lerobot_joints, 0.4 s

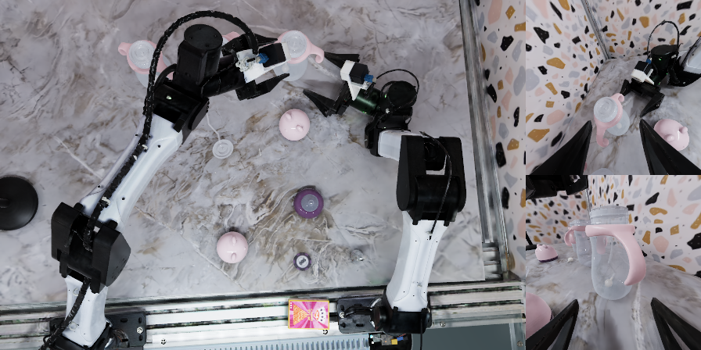R joints -5 149 75 72 -64 1, 528 -200 37, 52 86 -1, 86 -52 -3, 94. L joints -31 136 116 -10 32 34, 515 -98 179, 37 -83 -41, -92 -28 -26, 61. Camera 221 -45 943, 10 -2 -99, -6 -100 1
{"right_j1.pos": -5.1, "right_j2.pos": 149.0, "right_j3.pos": 74.7, "right_j4.pos": 72.3, "right_j5.pos": -64.3, "right_j6.pos": 0.9, "right_grip.pos": 100, "left_j1.pos": -31.4, "left_j2.pos": 135.6, "left_j3.pos": 116.5, "left_j4.pos": -9.8, "left_j5.pos": 32.2, "left_j6.pos": 33.6, "left_grip.pos": 65}

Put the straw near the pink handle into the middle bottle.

{"right_j1.pos": -10.8, "right_j2.pos": 140.6, "right_j3.pos": 72.2, "right_j4.pos": 67.5, "right_j5.pos": -64.5, "right_j6.pos": 1.2, "right_grip.pos": 100, "left_j1.pos": -30.3, "left_j2.pos": 129.6, "left_j3.pos": 116.5, "left_j4.pos": -32.2, "left_j5.pos": 32.3, "left_j6.pos": 60.8, "left_grip.pos": 66}
